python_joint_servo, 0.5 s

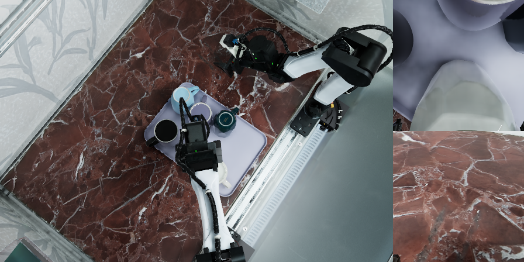R joints 5 89 22 40 -1 -6, 379 -277 66, 88 7 -47, 13 -99 9, 94. L joints -43 92 66 -49 2 5, 243 66 95, 16 -19 -97, -75 -66 0, 93. Camera 167 168 1040, 12 -16 -98, -81 -58 -1
right.servo_j([0.082, 1.561, 0.377, 0.700, -0.011, -0.106])
right.gripper.move(0.094)
left.servo_j([-0.750, 1.609, 1.158, -0.851, 0.028, 0.079])
left.gripper.move(0.093)

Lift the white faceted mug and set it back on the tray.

left.servo_j([-0.750, 1.637, 1.128, -0.797, 0.032, 0.095])
left.gripper.move(0.094)
